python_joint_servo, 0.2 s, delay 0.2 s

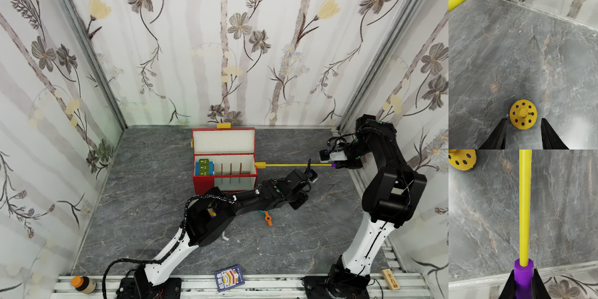R joints -17 117 107 -73 -9 -108, 413 -402 137, 16 11 -98, 99 1 16, 15. L joints -60 136 107 -12 -1 -2, 320 -244 72, 38 -64 -67, -86 -51 0, 38. Camera -123 75 891, 63 -2 -77, -1 -100 1
right.servo_j([-0.292, 2.034, 1.869, -1.273, -0.152, -1.877])
right.gripper.move(0.015)
left.servo_j([-1.046, 2.377, 1.859, -0.204, -0.014, -0.027])
left.gripper.move(0.038)

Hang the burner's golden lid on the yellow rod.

right.gripper.move(0.001)
left.servo_j([-1.038, 2.459, 1.941, -0.193, 0.003, -0.008])
